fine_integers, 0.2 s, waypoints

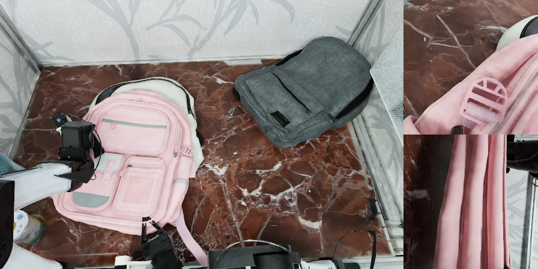R 142 115 65, 89 43 -13, 11 7 99, 42. L 387 332 53, 66 36 -65, 51 -86 4, 12. Camera -7 -26 789, 48 0 -87, -4 -100 -2
14197,11453,6486,10208,16498,14417,4174,38710,33185,5268,-25966,-7406,-12039,1210

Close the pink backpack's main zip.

14196,11462,6468,10201,16518,14400,55,38871,33095,5202,-25828,-7532,-12210,253
